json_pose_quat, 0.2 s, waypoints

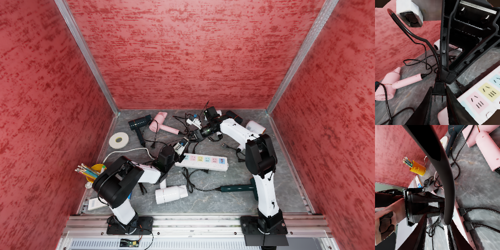R 383 35 147, -17 84 -52, 65 -30 -70, 35. L 373 69 114, 84 -45 -31, -53 -79 -30, 26. Camera -90 44 877, 62 0 -78, 0 -100 0
{"right": {"position": [0.383, 0.035, 0.147], "rotation": [0.482, -0.798, -0.347, -0.103], "gripper": 0.035}, "left": {"position": [0.373, 0.069, 0.114], "rotation": [0.051, 0.745, -0.317, 0.585], "gripper": 0.026}}

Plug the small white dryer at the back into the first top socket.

{"right": {"position": [0.389, 0.043, 0.135], "rotation": [0.478, -0.797, -0.353, -0.108], "gripper": 0.034}, "left": {"gripper": 0.000}}
